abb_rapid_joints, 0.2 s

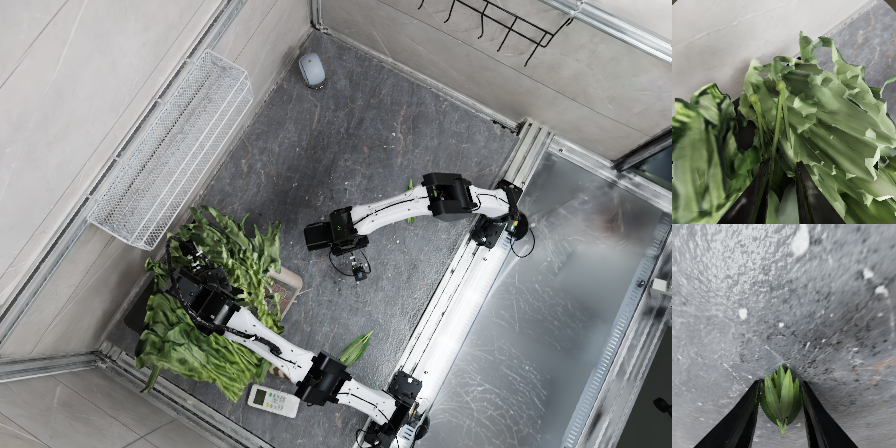R joints 42 134 105 -66 1 -97, 321 -21 16, -6 -6 -100, 66 75 -8, 43. L joints -2 135 135 -58 11 31, 578 253 171, 50 -20 -84, -55 -82 -13, 26. Camera 235 199 1312, 11 -19 -98, -86 -50 0
T_ROB_R: MoveAbsJ [41.9,133.8,105.3,-66.1,0.7,-96.9], vmax, fine, tool0;
T_ROB_R: g_MoveTo 43.4;
T_ROB_L: MoveAbsJ [-1.8,135.1,134.7,-57.8,10.9,31.1], vmax, fine, tool0;
T_ROB_L: g_MoveTo 25.9;

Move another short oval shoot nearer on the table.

T_ROB_R: MoveAbsJ [42.1,133.2,105.4,-63.1,0.5,-97.7], vmax, fine, tool0;
T_ROB_R: g_MoveTo 40.1;
T_ROB_L: MoveAbsJ [-1.8,133.5,134.7,-57.1,10.9,31.6], vmax, fine, tool0;
T_ROB_L: g_MoveTo 23.0;
